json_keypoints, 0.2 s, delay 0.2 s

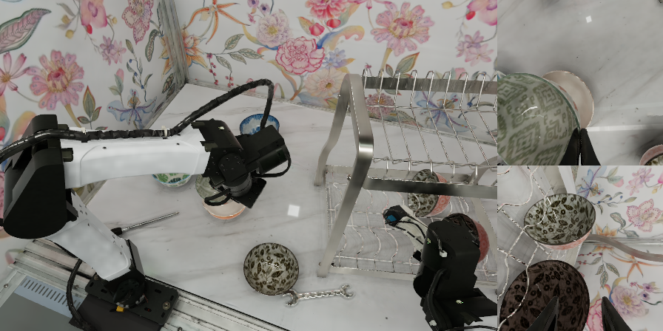R 305 -287 144, 91 -30 -30, 25 -19 95, 41. L 257 148 134, 42 13 -90, -17 -96 -22, 4. Camera -130 -29 717, 60 24 -76, 34 -94 -2
{"right": {"points": [196.5, -250.6, 179.7, 297.5, -280.7, 114.7, 312.8, -292.5, 172.6]}, "left": {"points": [206.6, 132.1, 241.5, 255.2, 136.1, 131.2, 259.1, 158.9, 136.3]}}

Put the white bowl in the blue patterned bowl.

{"right": {"points": [182.8, -237.7, 183.0, 280.6, -263.5, 111.3, 296.0, -285.7, 167.3]}, "left": {"points": [204.6, 134.2, 249.6, 256.0, 140.5, 140.9, 259.1, 159.8, 145.3]}}
